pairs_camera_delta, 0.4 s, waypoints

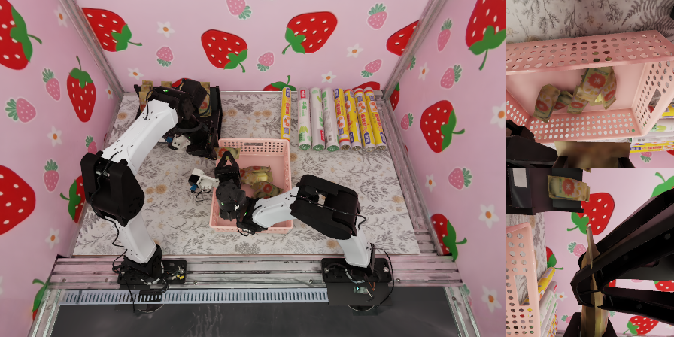R -77 -36 851, -8 -85 52, -7 -51 -86, 15. L -118 -50 855, 39 47 79, 11 -88 47, 32. Camera 889, -1 -51 -86

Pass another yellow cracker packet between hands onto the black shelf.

R: position x=+0 y=+0 z=+0 grip=+28 | L: position x=+0 y=-1 z=+2 rotation rx=+0.2 ry=+0.0 rz=-0.1 grip=-2
